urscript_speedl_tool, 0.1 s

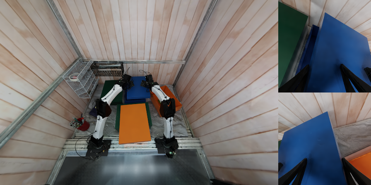R 73 677 684, -20 66 72, 93 37 -8, 87. L -110 676 668, 12 73 68, 90 -37 24, 74. Camera 874, 0 77 64, 100 0 0

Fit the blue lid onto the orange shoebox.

speedl(in_tool([0.020, 0.055, -0.048, 0.05, -0.04, -0.05]), a=5) # right
rq_move(11) # right
speedl(in_tool([-0.020, 0.004, -0.003, 0.06, 0.03, -0.04]), a=5) # left
rq_move(49) # left
